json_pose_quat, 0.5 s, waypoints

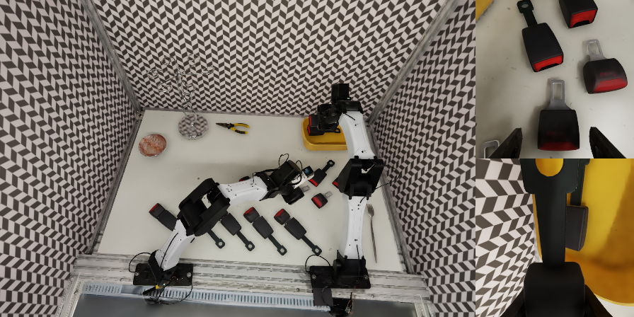R 599 -295 132, 52 10 -85, -85 -5 -52, 49. L 312 -180 55, 29 -61 -74, -91 -43 0, 64. Camera -117 49 971, 53 0 -85, 1 -100 0
{"right": {"position": [0.599, -0.295, 0.132], "rotation": [0.221, -0.707, 0.652, -0.162], "gripper": 0.049}, "left": {"position": [0.312, -0.180, 0.055], "rotation": [0.196, 0.787, -0.499, 0.306], "gripper": 0.064}}

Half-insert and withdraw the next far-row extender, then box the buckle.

{"right": {"position": [0.598, -0.293, 0.091], "rotation": [0.193, -0.707, 0.666, -0.137], "gripper": 0.034}}
